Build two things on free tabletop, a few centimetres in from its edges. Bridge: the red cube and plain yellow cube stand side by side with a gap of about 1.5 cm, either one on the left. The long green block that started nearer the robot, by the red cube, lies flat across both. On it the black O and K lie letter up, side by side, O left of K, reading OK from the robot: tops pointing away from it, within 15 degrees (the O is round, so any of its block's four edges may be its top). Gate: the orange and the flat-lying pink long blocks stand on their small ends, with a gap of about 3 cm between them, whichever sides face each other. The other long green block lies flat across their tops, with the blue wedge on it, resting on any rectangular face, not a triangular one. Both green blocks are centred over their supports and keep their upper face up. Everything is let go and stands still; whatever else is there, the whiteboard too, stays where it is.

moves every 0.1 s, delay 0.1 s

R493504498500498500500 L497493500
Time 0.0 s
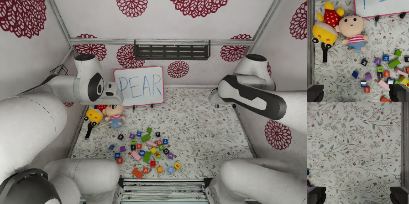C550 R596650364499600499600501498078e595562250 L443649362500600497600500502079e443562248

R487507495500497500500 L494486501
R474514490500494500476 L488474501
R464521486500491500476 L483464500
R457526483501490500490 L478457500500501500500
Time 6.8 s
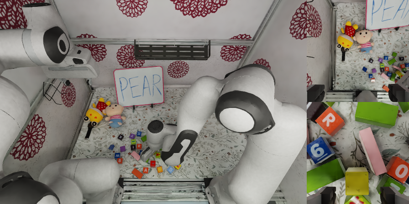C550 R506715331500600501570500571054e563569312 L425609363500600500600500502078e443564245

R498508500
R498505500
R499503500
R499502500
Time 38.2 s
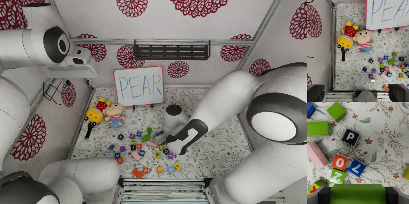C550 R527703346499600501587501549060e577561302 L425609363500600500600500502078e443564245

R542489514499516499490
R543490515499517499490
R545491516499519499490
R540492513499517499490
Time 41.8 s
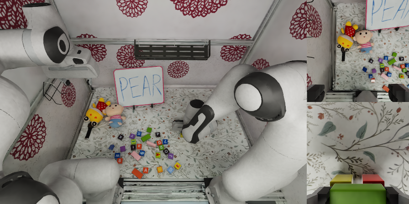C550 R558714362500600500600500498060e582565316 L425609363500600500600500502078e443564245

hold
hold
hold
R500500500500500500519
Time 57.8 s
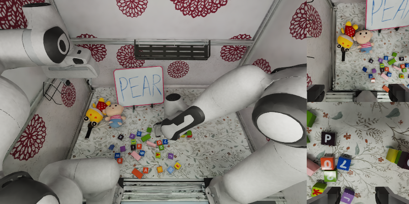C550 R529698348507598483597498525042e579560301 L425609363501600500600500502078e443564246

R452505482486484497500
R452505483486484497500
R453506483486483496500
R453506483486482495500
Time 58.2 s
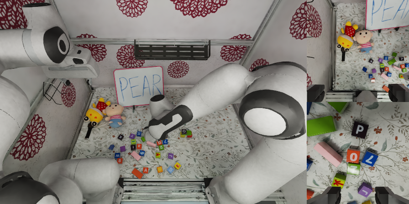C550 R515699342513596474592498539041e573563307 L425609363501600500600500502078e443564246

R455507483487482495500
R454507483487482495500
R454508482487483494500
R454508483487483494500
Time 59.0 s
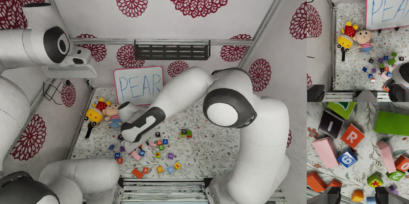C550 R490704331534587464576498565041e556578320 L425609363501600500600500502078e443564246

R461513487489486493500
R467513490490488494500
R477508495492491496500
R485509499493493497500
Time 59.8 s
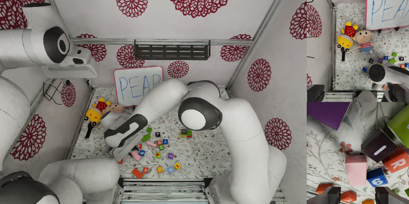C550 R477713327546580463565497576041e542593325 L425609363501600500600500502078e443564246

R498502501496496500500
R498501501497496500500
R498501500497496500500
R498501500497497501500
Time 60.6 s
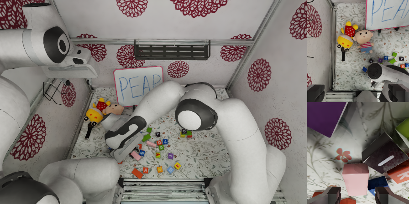C550 R478717326548579462565497576041e541596326 L425609363501600500600500502078e443564246

R497496500497497501500
R497495500497497501500
R497495500497497501500
R498495500497497501500
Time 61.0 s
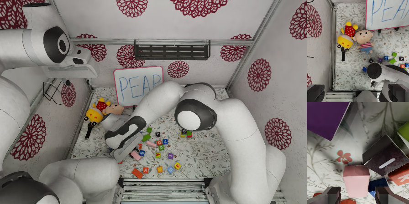C550 R477717327548579462564498577041e541597326 L425609363501600500600500502078e443564246

R499496500
R500497499
R500498499
R500499498
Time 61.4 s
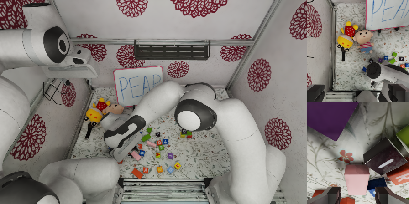C550 R477716327548579462562500578041e540597326 L425609363501600500600500502078e443564246

R500499498
hold
hold
hold
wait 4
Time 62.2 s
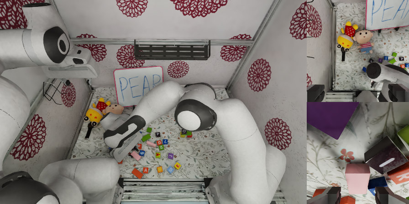C550 R477716327548579462562500578041e540597326 L425609363501600500600500502078e443564246

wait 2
R500501500
R499503500
R499503500
R499502501
R499502501
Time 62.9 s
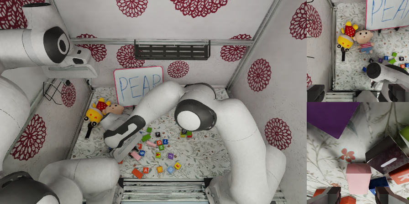C550 R477716326548579461562500578041e540597326 L425609363501600500600500502078e443564246

R499501501
R499501501
R499501501
R499501501
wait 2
R499503501
R499504501
R500506501
R500507501
R500508501
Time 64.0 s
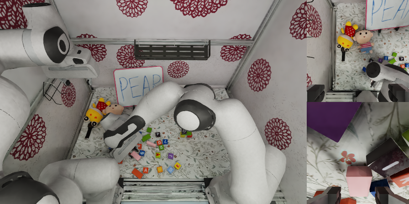C550 R477717326548578461563500578041e540598327 L425609363501600500600500502078e443564246

R499508501
R499507502
R499505502
R499503503
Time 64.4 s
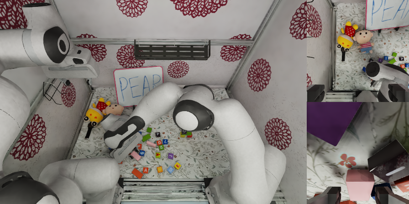C550 R477719326548578460563501578041e540599327 L425609363501600500600500502078e443564246

R499502503
R499502503
R500502502
R500502502
R501502502
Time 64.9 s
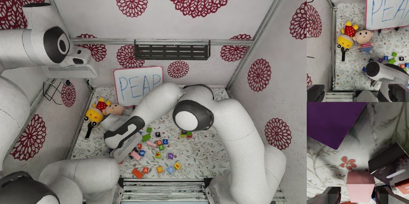C550 R476719326548578460563501578041e539599327 L425609363501600500600500502078e443564246

R501502501
R502501501
hold
hold
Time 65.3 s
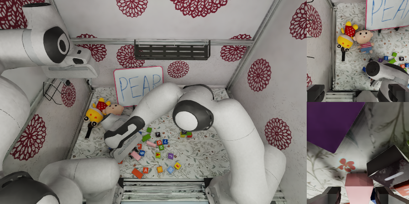C550 R476720327548579460563501578041e539599327 L425609363501600500600500502078e443564246

hold
hold
hold
hold
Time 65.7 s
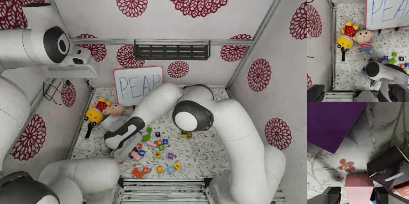C550 R476720327548579461563500578041e539599327 L425609363501600500600500502078e443564246

R501499500501500500480
R501499500501500500480
R501498500500500500492
R501497499500500500493
R501496499500500500493
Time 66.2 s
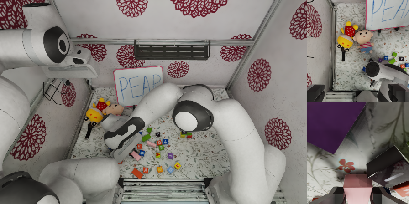C550 R476720327548579461562500578029e539599327 L425609363501600500600500502078e443564246

R501490496
R501484492498501499490
R501476492
R502469492
R505460495
R508453498
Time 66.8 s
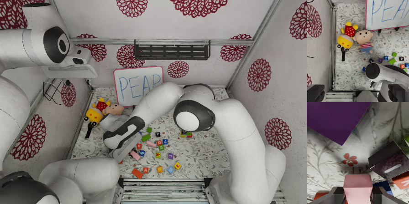C550 R476716326548579462562500579029e540597326 L425609363501600500600500502078e443564246

R518455507498501500490
R528460516499499501490
R530469516
R535477521499496503490
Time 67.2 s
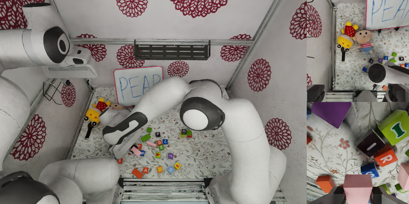C550 R479707330548580464561499579029e544590324 L425609363501600500600500502078e443564246

R538482524500493505490
R540486528503490507490
R532488522503492506490
R532489523504490508490
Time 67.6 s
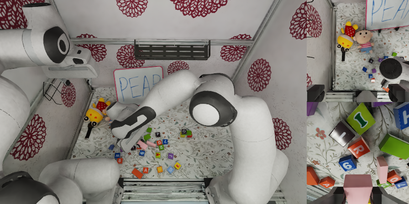C550 R488703338547582468556500583029e551584324 L425609363501600500600500502078e443564246

R533490525505487510490
R532491525505486510490
R536492528506484512490
R538492530506482514490
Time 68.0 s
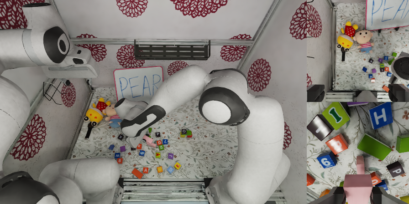C550 R496702347541589479544500590029e558578322 L425609363501600500600500502078e443564246

R530492521505486511490
R531491519504485511490
R530491519504483513490
R531492521504480516490
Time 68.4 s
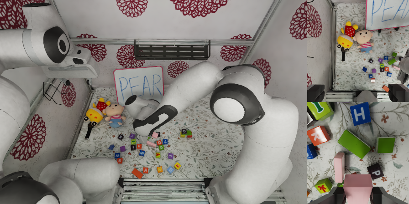C550 R503702354533594488532501595029e564573319 L425609363501600500600499502078e443564246

R533492522504479517490
R534492522503479517490
R533492521503479517490
R531493519502479517490
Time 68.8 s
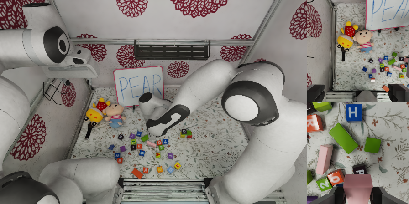C550 R511702362515599498509501600029e571568317 L425609363501600500600499502078e443564246

R528493518501479517490
R526494515499479517490
R523494514497479517490
R522495514496480517490
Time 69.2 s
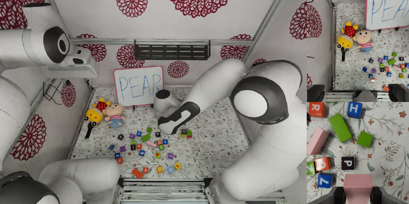C550 R517701368500600500489500599029e577566316 L425609363501600500600499502078e443564246

R521495514496480518490
R520496514495480518490
R518498514494479518490
R515500514492479518490
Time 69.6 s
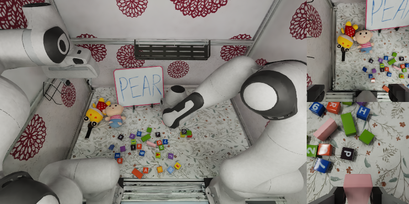C550 R524700373484599494467500595029e585566319 L425609363501600500600499502078e443564246

R513502514490479518490
R510502514488479518490
R507501516487480519490
R505500517486480520490
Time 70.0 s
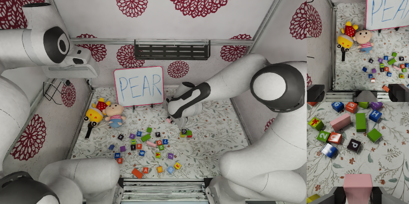C550 R531701376474595483447501585029e595568324 L425609363501600500600499502078e443564246

R504499516485480520490
R503499516483480520490
R503498517483480519490
R504499517483479518490
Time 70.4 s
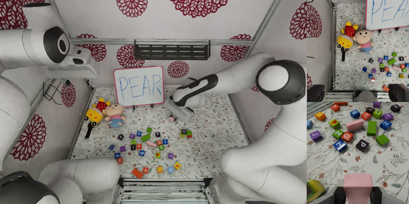C550 R535702379466587465431502572029e605574331 L425609363501600500600499502078e443564246

R506500518483479516490
R508503518482479515490
R509505518482479514490
R506507517483481513490
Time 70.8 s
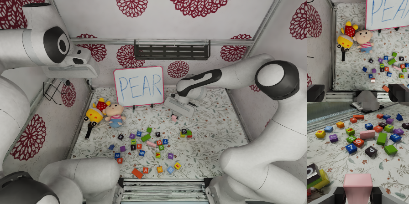C550 R539702382466576445417503555029e612583339 L425609363501600500600499502078e443564246

R503509515484483511490
R499512512488488508490
R497513510491492506490
R496512508494495504490
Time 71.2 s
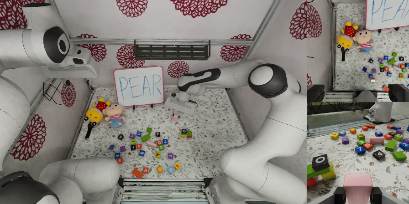C550 R541705384469565431409502542029e614594347 L425609363501600500600499502078e443564246

R497507506496497503490
R498505506497497503490
R500504505498498502490
R500504505498498502490
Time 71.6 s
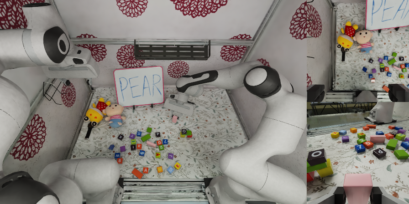C550 R540709385470563428408501540029e614598350 L425609363501600500600499502078e443564246

R500504505498498502490
R500504505498498502490
R499503505498499502490
R499502505
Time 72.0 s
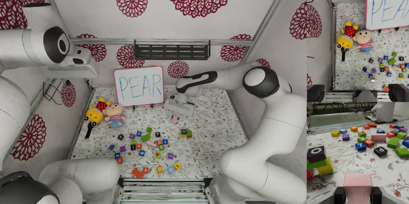C550 R541711385470563428408502539029e614600351 L425609363501600500600499502078e443564246

R499500505
R499499505
R499498505
R499498505
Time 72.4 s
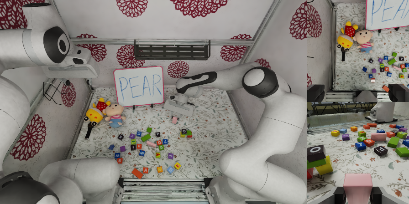C550 R541711385470562428408502539029e614600351 L425609363501600500600499502078e443564246

R500498504
R500499503
hold
hold
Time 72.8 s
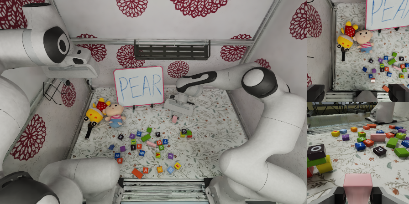C550 R541711386470561427408501539029e614601352 L425609363501600500600499502078e443564246

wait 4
R500500500
R500501500
R500502500
R500503500
R500503500
R500503500
R500503501
R500503501
R500502501
